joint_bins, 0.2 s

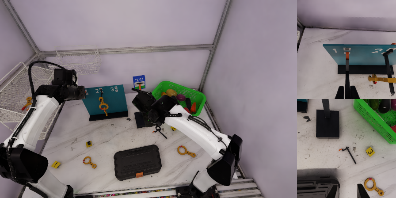R joints 43 86 93 -74 26 28, 284 -125 256, 53 -8 -84, 13 -98 18, 24. L joints -7 96 104 -52 -8 -8, 456 269 299, 71 5 -70, 6 -100 -1, 5. Camera -126 -65 822, 69 -5 -72, -8 -100 -1

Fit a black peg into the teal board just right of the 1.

128 128 128 128 128 128 67 129 129 128 129 129 129 0
